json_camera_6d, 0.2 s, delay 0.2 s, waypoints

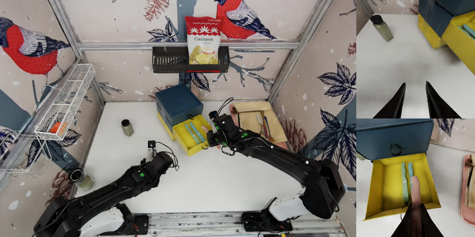R 155 78 848, -27 -4 96, 94 -23 26, 18. L -110 192 823, -7 -16 98, 100 -5 6, 37. Camera 883, 1 -64 -77
{"right": {"position": [0.155, 0.078, 0.848], "rotation": [-0.216, -0.972, -0.097, 0.938, -0.234, 0.256], "gripper": 0.018}, "left": {"position": [-0.110, 0.192, 0.823], "rotation": [-0.040, -0.986, -0.163, 0.997, -0.051, 0.064], "gripper": 0.037}}

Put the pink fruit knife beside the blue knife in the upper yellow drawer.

{"right": {"position": [0.108, 0.070, 0.842], "rotation": [-0.249, -0.959, -0.136, 0.901, -0.281, 0.329], "gripper": 0.000}, "left": {"position": [-0.109, 0.193, 0.823], "rotation": [-0.040, -0.985, -0.167, 0.996, -0.052, 0.066], "gripper": 0.038}}
